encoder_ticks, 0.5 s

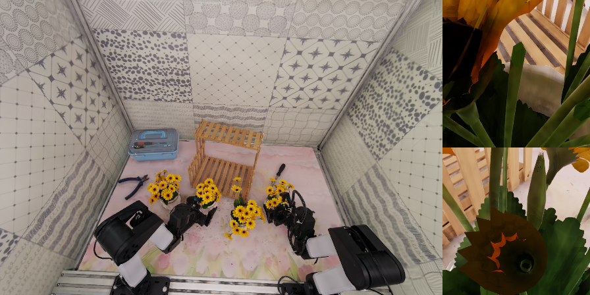R joints 9 90 9 57 -14 -5, 323 -215 55, 84 36 -41, 39 -92 -2, 90. L joints -34 101 16 65 2 1, 308 91 60, 76 -56 -34, -59 -81 2, 87. Camera -59 39 857, 67 0 -75, 4 -100 3
2152,3069,2153,2694,1894,1987,90,1666,3192,2226,2790,2074,2060,87

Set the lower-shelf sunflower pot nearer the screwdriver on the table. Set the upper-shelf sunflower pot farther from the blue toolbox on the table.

2151,3269,2144,2938,1892,1987,73,1671,3284,2201,2888,2082,2071,72
